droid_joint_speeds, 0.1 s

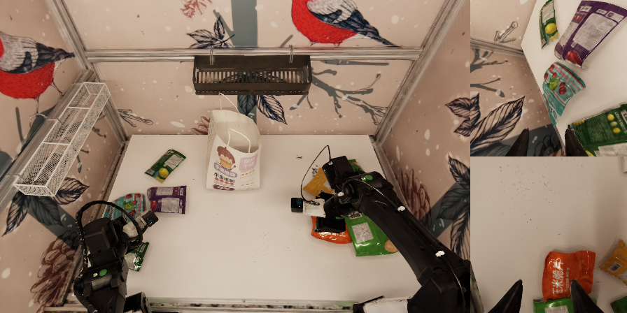R joints 17 79 69 -68 -12 -67, 251 -196 163, 11 25 -96, 99 -10 9, 49. L joints 21 32 24 -24 6 73, 243 379 160, 81 21 -55, -41 -47 -78, 36. Camera -120 22 909, 64 3 -77, 2 -100 -2

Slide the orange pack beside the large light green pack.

done
